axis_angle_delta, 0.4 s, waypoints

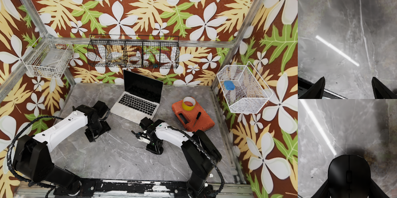R 213 -105 35, -2 -1 -100, 92 -39 -1, 57. L 248 205 103, -1 0 -100, 64 -77 -1, 79. Camera -88 -75 888, 61 1 -79, 3 -100 0

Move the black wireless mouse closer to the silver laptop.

right position: 0.5 5.3 1.0; rotation: 0.01 -0.05 -1.00 15.8; gripper: 5.0
left gripper: 7.8
